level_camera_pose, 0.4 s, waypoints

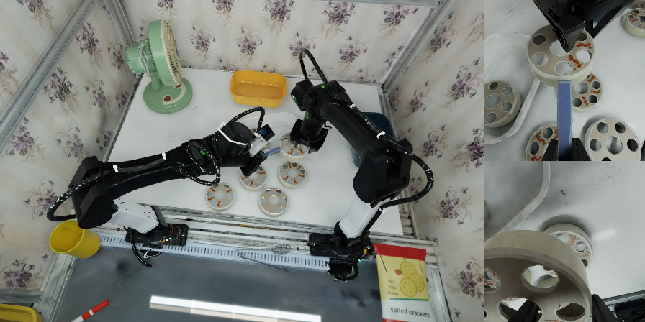R 206 739 465, 0 100 -1, 90 -1 -44, 40. L 65 701 409, 68 63 38, 49 0 -87, 10. Camera 894, 0 87 49, 100 0 0
R552685366500600499590499456040 L516675352568563538549500413010

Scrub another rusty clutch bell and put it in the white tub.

R551685365500600499580499440000 L525677356567565536548500412000
